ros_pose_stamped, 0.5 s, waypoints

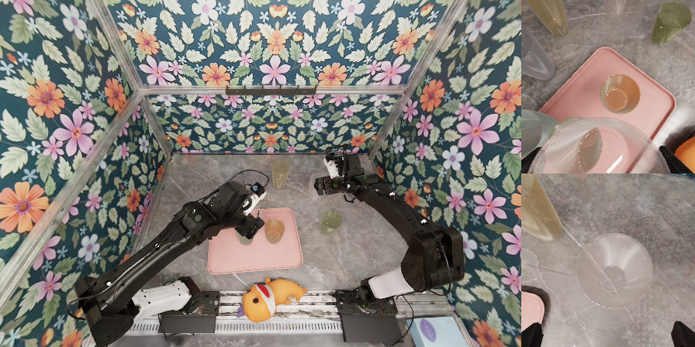R 396 -210 189, 59 17 -79, 26 -96 -1, 92. L 213 88 263, 45 -47 -76, -72 -70 0, 81. Camera -119 63 888, 63 0 -78, -1 -100 0
right_pose: {position: {x: 0.3957, y: -0.2097, z: 0.1894}, orientation: {x: -0.937, y: -0.123, z: -0.324, w: 0.049}}
right_gripper: {position: 0.0921}
left_pose: {position: {x: 0.2126, y: 0.0880, z: 0.2628}, orientation: {x: 0.865, y: -0.364, z: 0.317, w: 0.136}}
left_gripper: {position: 0.0814}

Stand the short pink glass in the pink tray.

right_pose: {position: {x: 0.4096, y: -0.2122, z: 0.1955}, orientation: {x: -0.936, y: -0.105, z: -0.333, w: 0.045}}
right_gripper: {position: 0.0930}
left_pose: {position: {x: 0.1588, y: 0.1458, z: 0.2547}, orientation: {x: 0.868, y: -0.359, z: 0.317, w: 0.130}}
left_gripper: {position: 0.0763}
